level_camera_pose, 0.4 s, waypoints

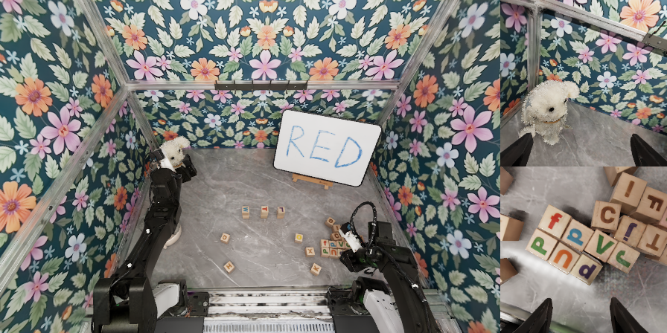R 359 835 262, -15 94 30, 92 2 38, 54. L -271 607 526, -15 13 98, 94 -28 18, 93. Camera 907, 0 77 64, 100 0 0
R590709316485594530592502538054 L432652382485513598594472518093

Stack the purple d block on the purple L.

R587709315498595533600501505052
